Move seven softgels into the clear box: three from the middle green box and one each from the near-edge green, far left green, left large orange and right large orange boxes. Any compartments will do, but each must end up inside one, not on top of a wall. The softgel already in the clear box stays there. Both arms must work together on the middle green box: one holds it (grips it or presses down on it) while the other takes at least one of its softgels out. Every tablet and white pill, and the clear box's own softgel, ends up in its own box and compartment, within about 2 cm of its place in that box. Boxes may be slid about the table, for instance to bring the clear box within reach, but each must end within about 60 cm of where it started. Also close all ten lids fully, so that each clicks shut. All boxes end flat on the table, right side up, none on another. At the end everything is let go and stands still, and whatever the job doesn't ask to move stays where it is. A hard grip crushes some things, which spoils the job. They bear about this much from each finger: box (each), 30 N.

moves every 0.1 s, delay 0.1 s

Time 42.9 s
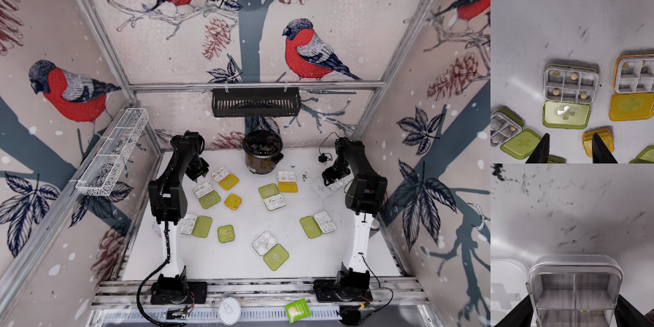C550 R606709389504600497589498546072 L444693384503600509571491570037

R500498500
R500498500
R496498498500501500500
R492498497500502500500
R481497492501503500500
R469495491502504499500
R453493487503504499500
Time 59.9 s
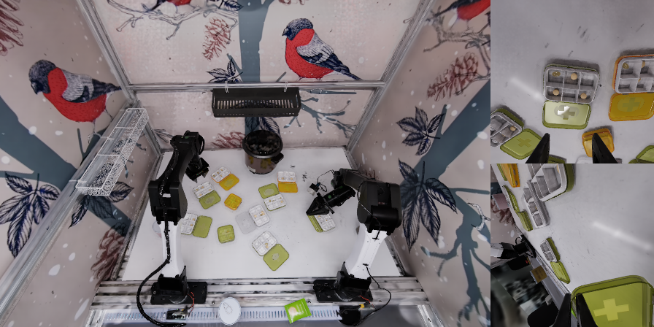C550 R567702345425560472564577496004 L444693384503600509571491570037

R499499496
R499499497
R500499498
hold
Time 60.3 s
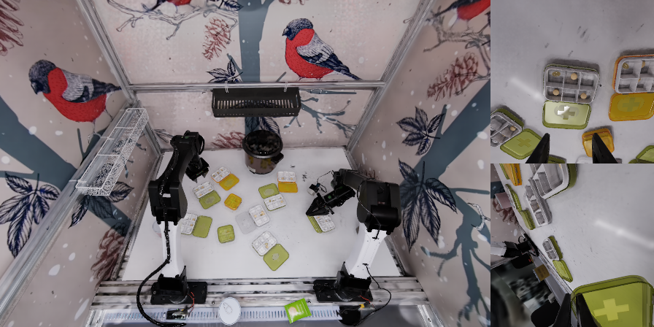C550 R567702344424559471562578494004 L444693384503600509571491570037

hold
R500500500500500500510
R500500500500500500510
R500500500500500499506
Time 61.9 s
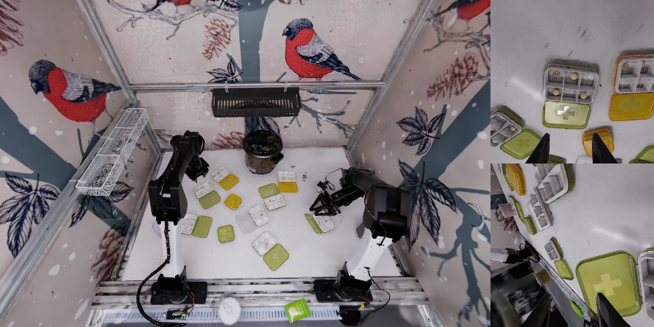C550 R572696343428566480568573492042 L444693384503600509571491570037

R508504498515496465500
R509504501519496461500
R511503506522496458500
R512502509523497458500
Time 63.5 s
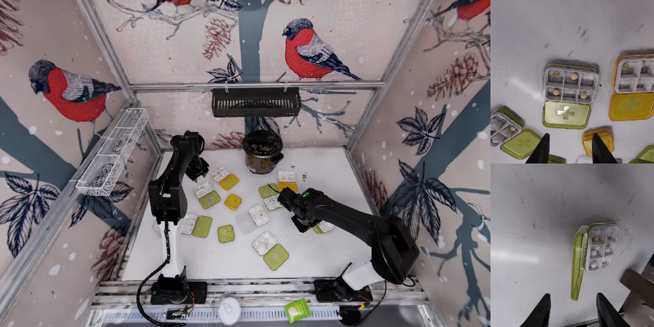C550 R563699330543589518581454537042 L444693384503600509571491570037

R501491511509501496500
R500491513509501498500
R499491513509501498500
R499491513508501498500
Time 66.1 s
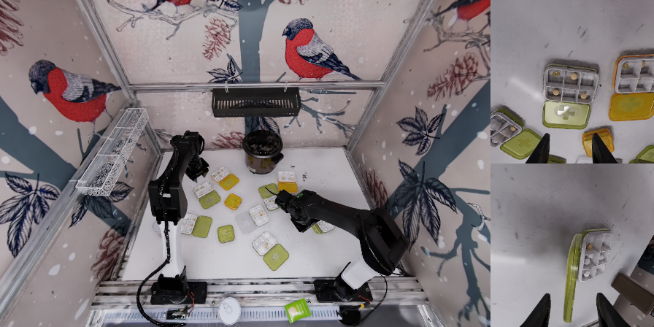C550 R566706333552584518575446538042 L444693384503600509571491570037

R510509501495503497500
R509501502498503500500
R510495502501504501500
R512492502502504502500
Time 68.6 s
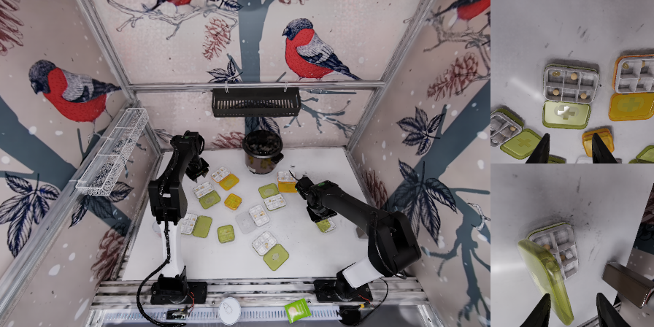C550 R582700339551585512584448513042 L444693384503600509571491570037

R500500498
hold
hold
hold
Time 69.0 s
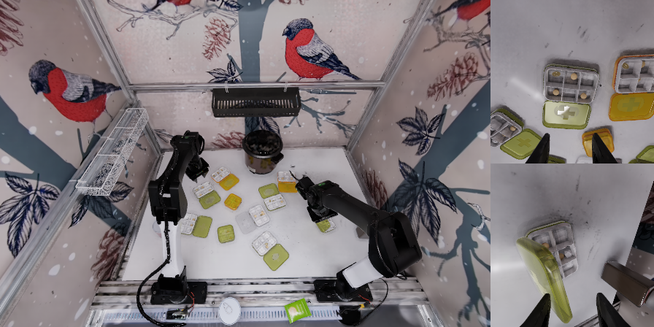C550 R582700339551585511584448514042 L444693384503600509571491570037

R501502501500501500500
R504503502500503500500
R510505504499506500500
R516507507498508499500
R518511508496510499500
R518515508495509498500
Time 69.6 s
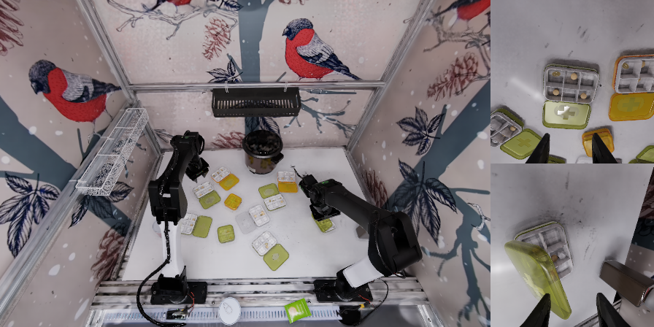C550 R586700340552585506585448507042 L444693384503600509571491570037

R517518507493508498500
R516519507493508498500
R513520507493507498500
R510522505492505498500
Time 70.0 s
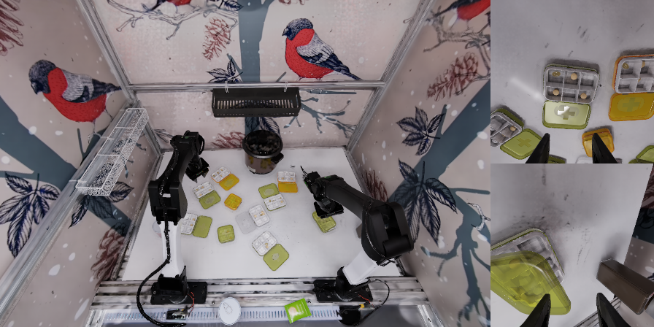C550 R592705343553584496584447502042 L444693384503600509571491570037

R506522503492503498500
R504521503493502498500
R503520502494502498500
R503520501493501498500
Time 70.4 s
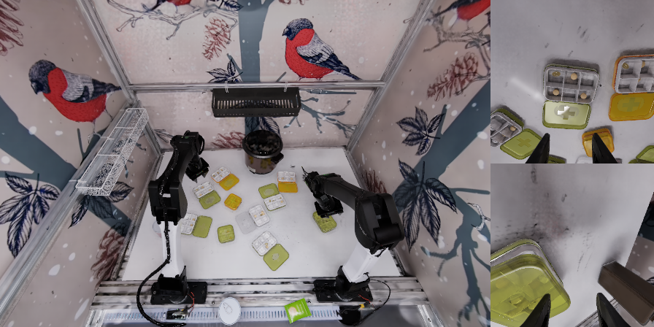C550 R594709344554583489584446503042 L444693384503600509571491570037

R502519501494501499500
R502516501495501499500
R501511501
R500510501
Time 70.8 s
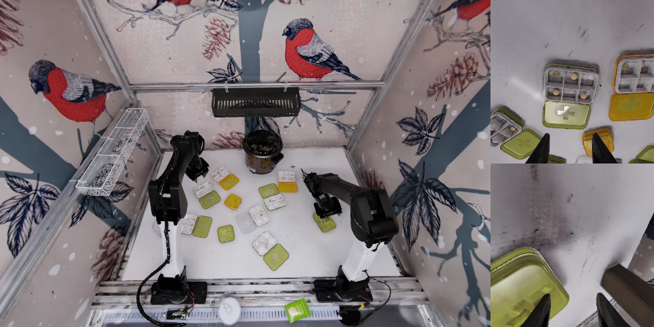C550 R594712344555582485583445505042 L444693384503600509571491570037

R500509500
R500509500
R500509499
R500509499
R500509499
R500509499
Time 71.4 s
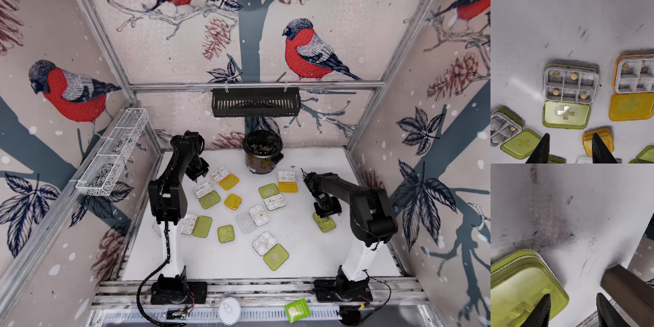C550 R594712345555582484583445505042 L444693384503600509571491570037

R500509499
R500509499
R500509499
R500509499
R500509499
R499503499
R499497499499499501500
R496487501498495503478
R493477502497492505478
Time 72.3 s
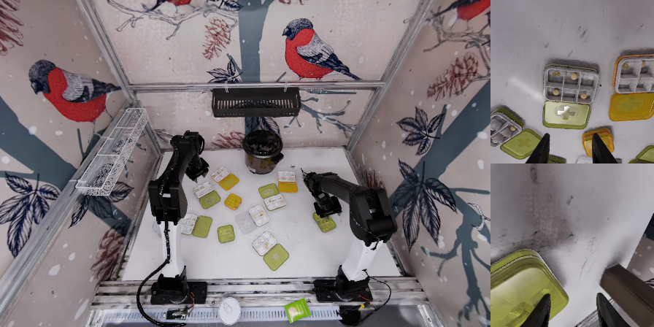C550 R594712345555582484583445506032 L444693384503600509571491570037

R487475507493483509488
R482477509489476512500
R474483515485465517500
R467488519482457520500
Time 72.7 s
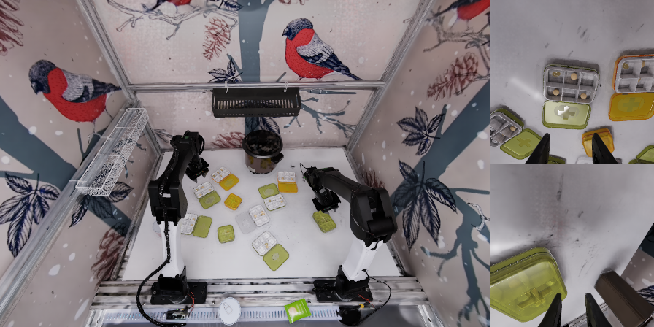C550 R591706350549587488586455524021 L444693384503600509571491570037

R461493524481449521500
R457498525481445521500
R457500525483443520500
R456499526485443520500
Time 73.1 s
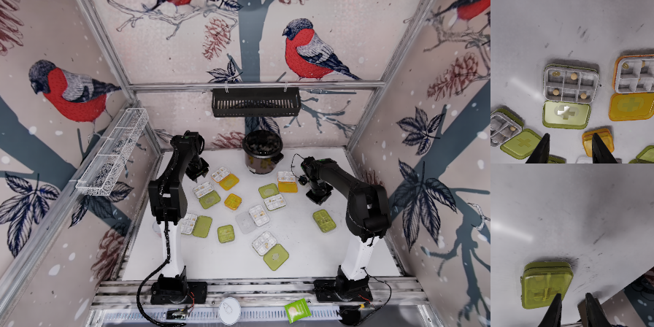C550 R581704359534594495570478568021 L444693384503600509571491570037

R456498527488442520500
R456497528491442519500
R458498526494444518500
R459497525496447516500
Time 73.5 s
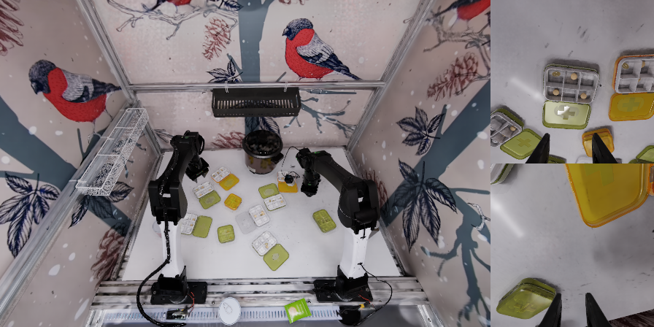C550 R571704371518598503528492596021 L444693384503600509571491570037

R465500520498456513500
R469501516499464511500
R477510509499475508500
R482516507500483506500
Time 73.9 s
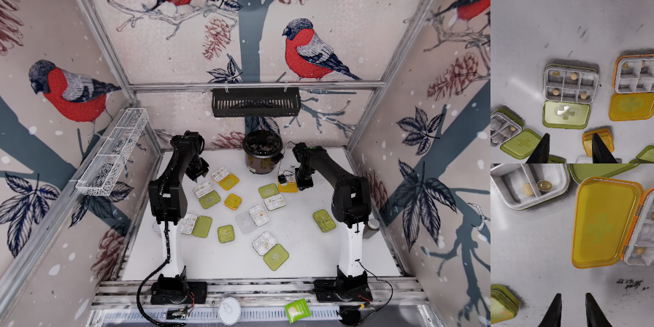C550 R565705378506600506493494600021 L444693384503600509571491570037

R487518503500490504500
R489518501500494503500
R491513498500496502500
R491508497499497502500
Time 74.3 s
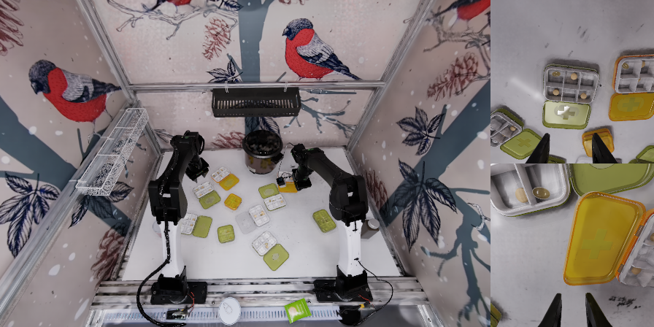C550 R564709380504600507487493599021 L444693384503600509571491570037

R492504496499498502500
R492503496499498502500
R493503496499498502500
R492503495499498502500
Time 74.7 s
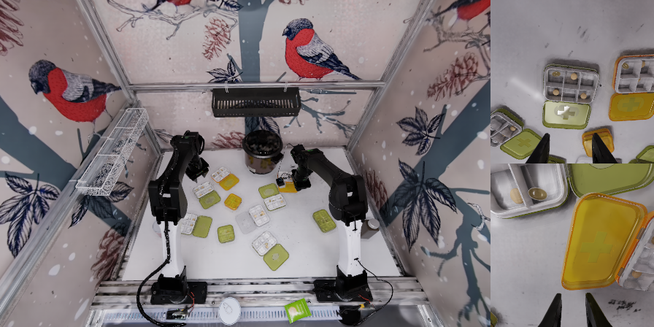C550 R563710380504600508487492599021 L444693384503600509571491570037

R494502495498498502500
R496501496
R498499499
hold
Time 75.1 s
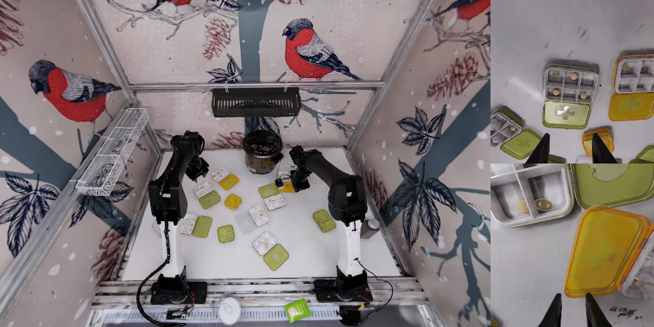C550 R562711379502600507486493599021 L444693384503600509571491570037

hold
hold
hold
R501502497
R501504495500501499500
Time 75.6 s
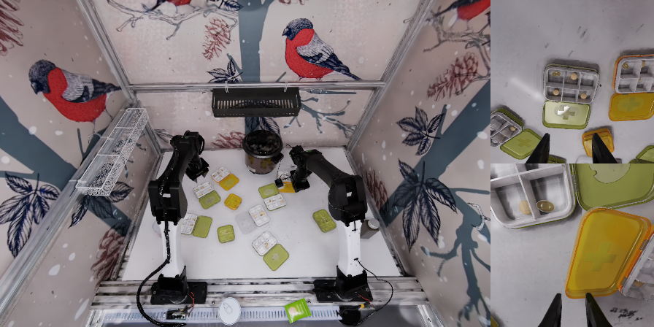C550 R562711379502600507485494599021 L444693384503600509571491570037

R500508495499502499500
R500510495
R499510500499501499500
R500514501
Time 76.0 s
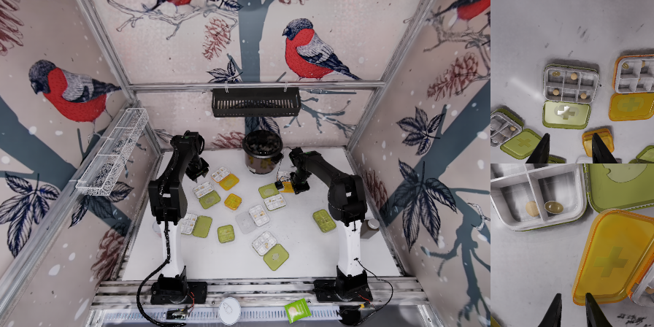C550 R562713377502600504485496599021 L444693384503600509571491570037

R500515502498501499500
R499514503
R499511503499501499500
R499507504
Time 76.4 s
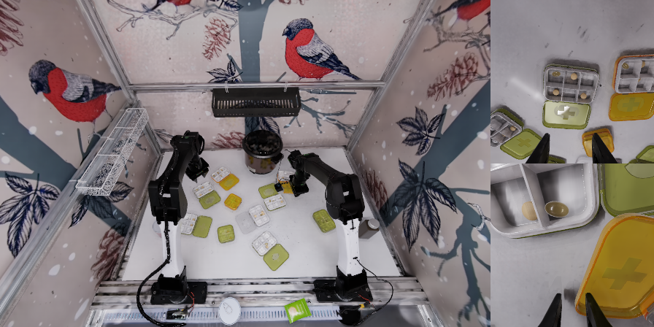C550 R562718376503600500485500599021 L444693384503600509571491570037

R499504505
R499503504
R499503504
R499503504
R499503504
R499503503
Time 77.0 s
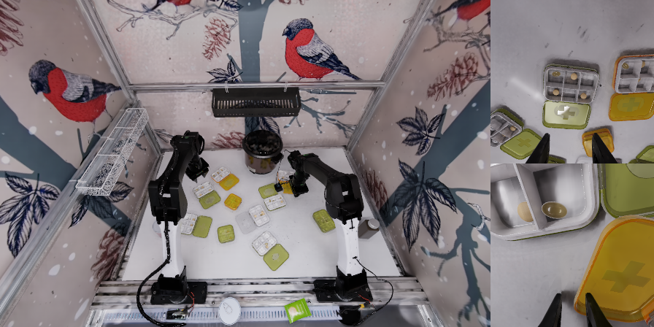C550 R562718377503600500485500599021 L444693384503600509571491570037

R500503503
R500503502
R500503502
R500503502
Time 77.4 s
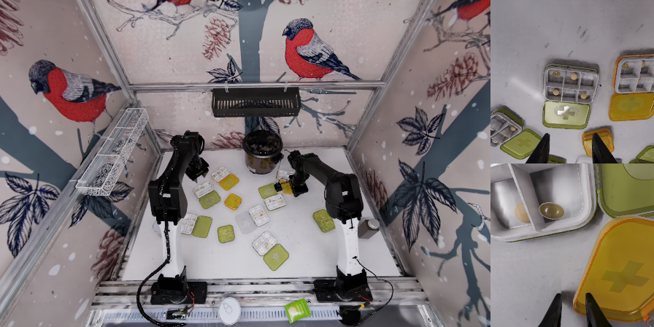C550 R562718377503600500486500599021 L444693384503600509571491570037

R500503501
R500503501
R500502501
R500502501
R500502501
R500502501
R500502501
R500502501
R500502501
R500502501
R500502501500500500485
R500502501500500500485
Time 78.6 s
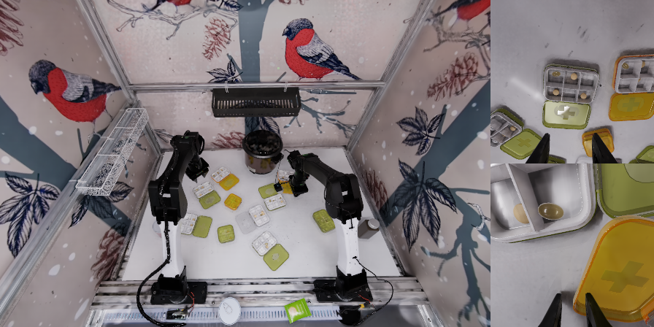C550 R562718378504600502486499599012 L444693384503600509571491570037

R501502498499500500494
R501502495
R501502495
R501502495
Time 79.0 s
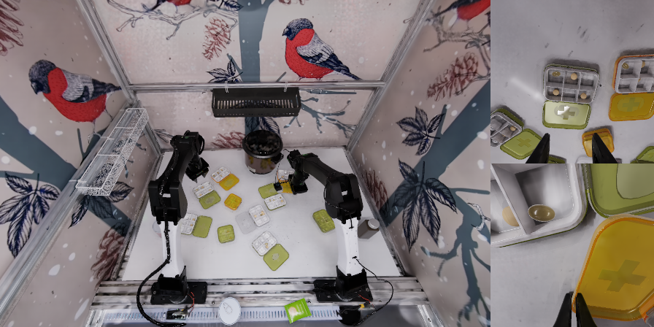C550 R561718378504600502486498599003 L444693384503600509571491570037

R501496496500500500500
R500490498501500501500
R500484499503500501500
R499479500504500502500
R499478500503500502500
R499478499501500502500
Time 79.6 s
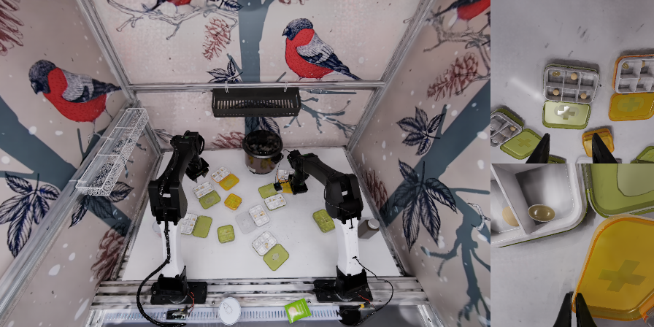C550 R561718378503600503486498599003 L444693384503600509571491570037

R499476498498501501500
R499475497495502501500
R499476496494507501500
R499478493494512501500
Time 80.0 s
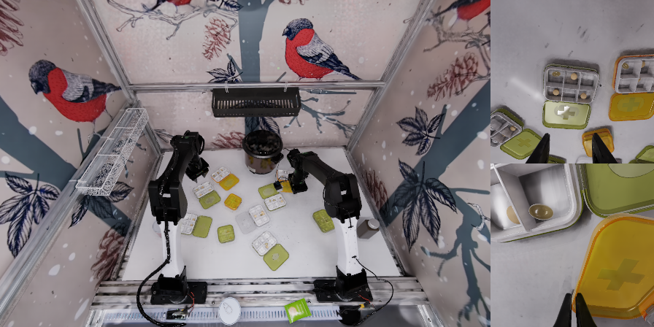C550 R561717379504600499487501599003 L444693384503600509571491570037

R499478489496520501500
R498479488498527501500
R495480487500535501500
R493480485501541501500
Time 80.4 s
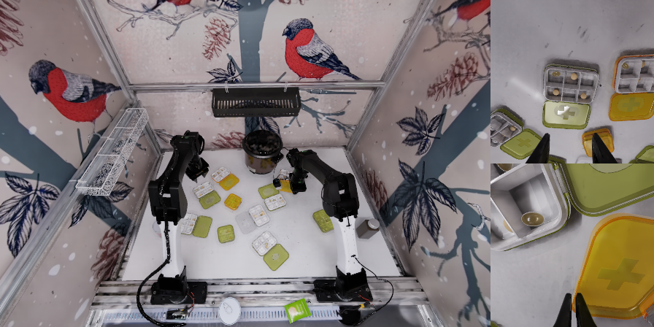C550 R560717377505600494508506599003 L444693384503600509571491570037

R492477486502545501500
R492475486503547502500
R491475488504547502500
R491475488504547502500
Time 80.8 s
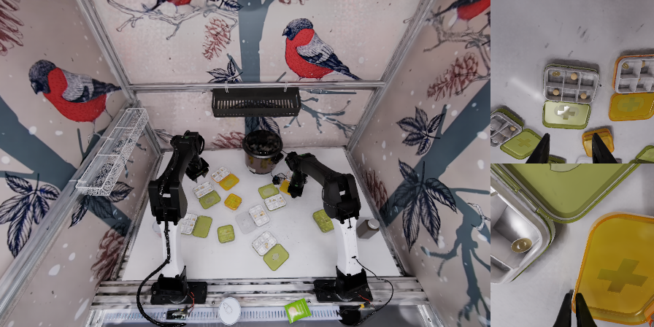C550 R558718372504600492548505587003 L444693384503600509571491570037

R490475490505547502500
R490475491505546503500
R490475492505543503500
R490475494505540503500
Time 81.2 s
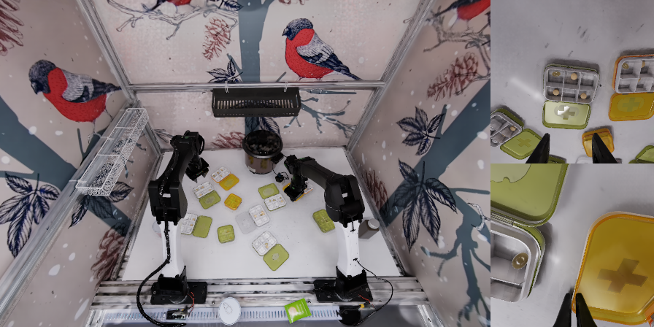C550 R555718368503600491580503560003 L444693384503600509571491570037

R491475496505533503500
R492475497505526503500
R494478499506518502500
R496482500506512501500
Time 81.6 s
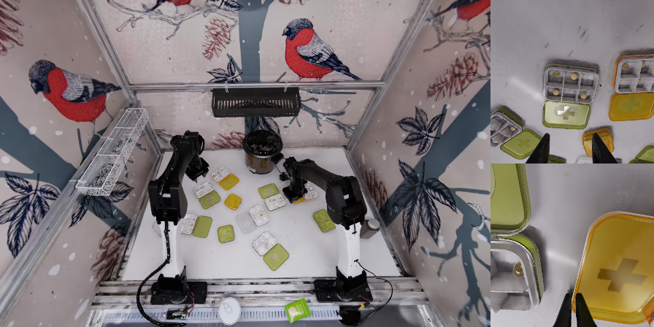C550 R553718367501600491593502536003 L444693384503600509571491570036

R497488501506506500500
R498494502506503499500
R497496501505501499500
R497498501504500500500
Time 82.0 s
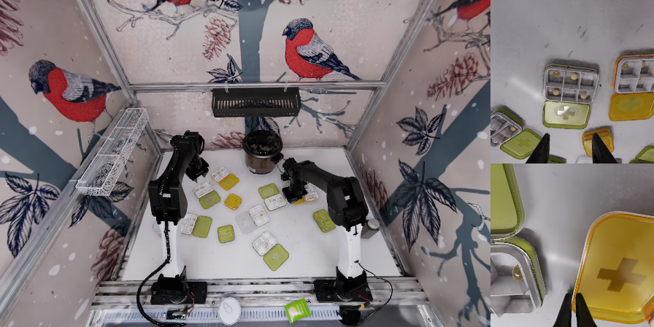C550 R553718366502600494595500532003 L444693384503600509571491570036

R497498500
R497498500
R497498500
R497498500
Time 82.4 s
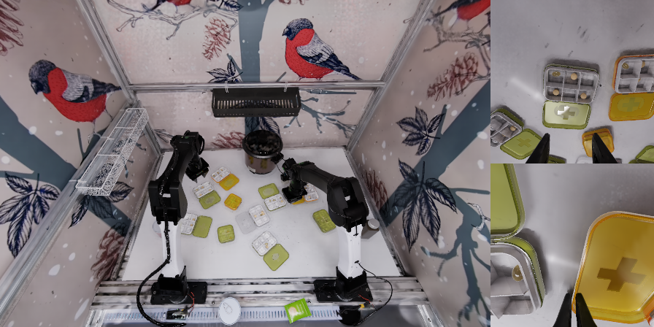C550 R553718366503600495595499532003 L444693384503600509571491570036

R497498500501500501509
R497498500501500501509
R498497500501500501506
R500497501
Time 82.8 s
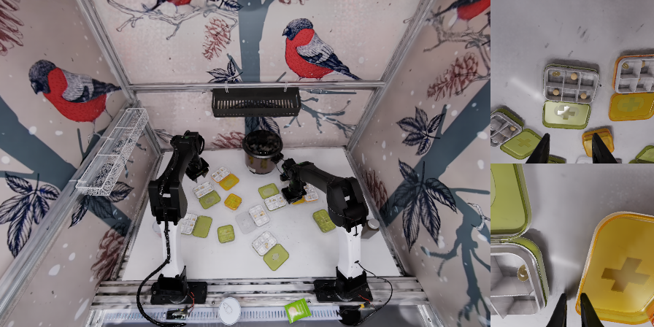C550 R552719366502600495595500533011 L444693384503600509571491570036

R500497501
R500497501
R500497501
R500498501
R500498501
R500497501
R500497501
R500497501
R500498501
R500497501
R500497501
R500498501
R500497501
R500497501
R500497501
R500493502503501500500
R500488503504501501500
R498476505507501502500
R497464508510500504500
R498457508511500504500
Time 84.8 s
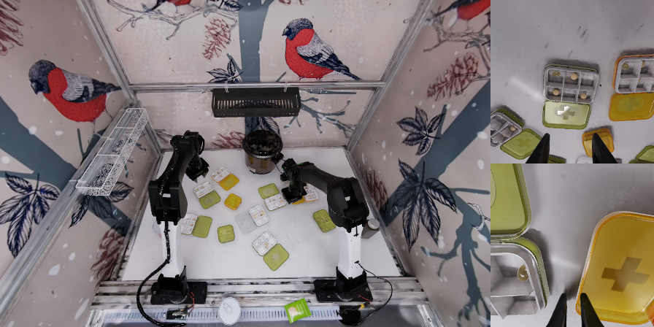C550 R552718366501600496595500532011 L444693384503600509571491570036

R498450509511500504500
R509453507509501502515
R520460503505502501515
R542465499502506500508
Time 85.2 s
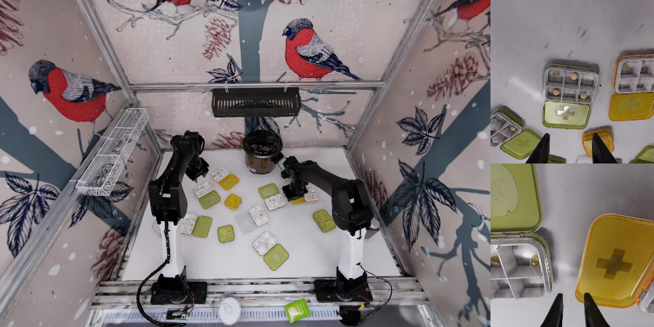C550 R552713367500600500595500532026 L444693384503600509571491570036

R560468496500509499500
R567469492499510498500
R563471490498509497500
R544473491500506498500
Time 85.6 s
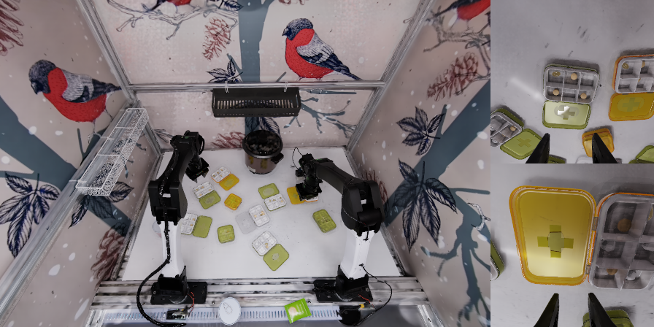C550 R572711366501600496598500518026 L444693384503600509571491570036

R530474492501503498500
R516475494
R510474497503499499500
R507474498504499499500
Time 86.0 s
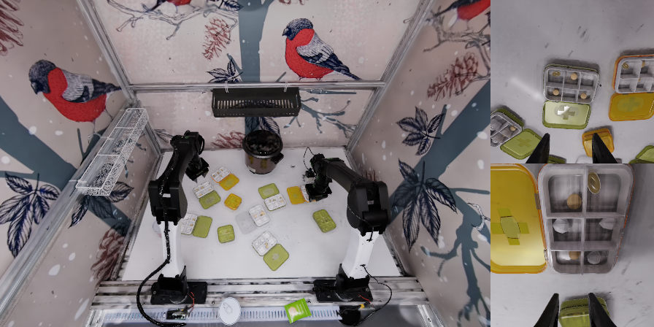C550 R577711365501600492599500515026 L444693384503600509571491570036

R506475499504499499500
R506474500505500499500
R506474500505500499500
R506477501504500499500
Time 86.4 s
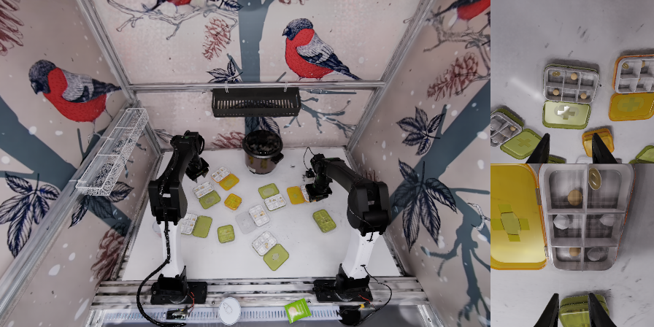C550 R578708364502600493599499515026 L444693384503600509571491570036

R504484502503500499500
R502492503
R500498502
R500499502
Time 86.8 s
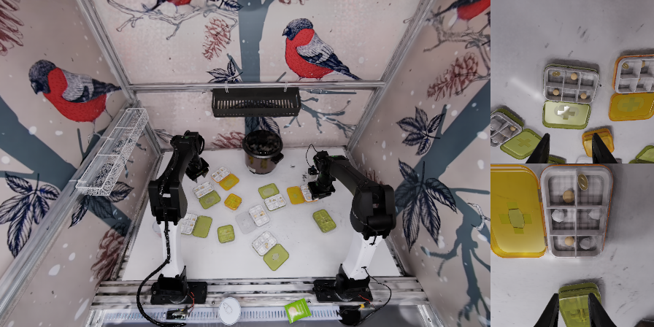C550 R579705364503600495599498515026 L444693384503600509571491570036

R500499502
R499499502
R499500502
hold
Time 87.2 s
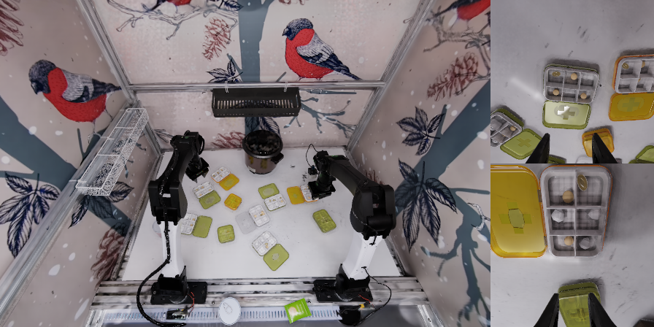C550 R579704364503600495599498515026 L444693384503600509571491570036

R499500507501499502509
R498501511500499503509
R500502525499499506505
R501507535497499508500
R503514543494500510500
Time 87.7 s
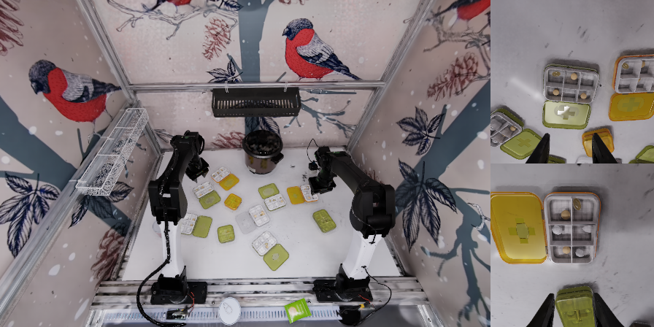C550 R580700373500600501599499516034 L444693384503600509571491570036

R503517544493500511500
R501517534492500509500
R500517522492499508500
R497521504491499506500
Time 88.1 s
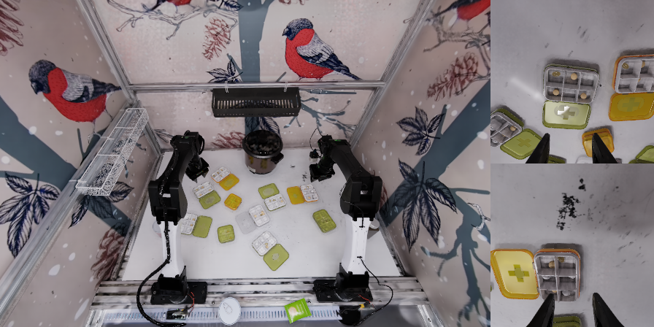C550 R583702390494600501599506514034 L444693384503600509571491570036

R496525495491499504500
R496529491491500503500
R496531493491500503500
R496531494491500503500
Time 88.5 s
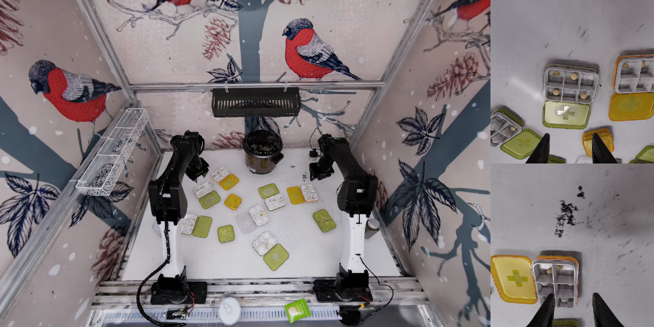C550 R583704390493600498599507515034 L444693384503600509571491570036

R496530494492500503500
R496523495494500503500
R496517496496500503500
R496516496496500503500
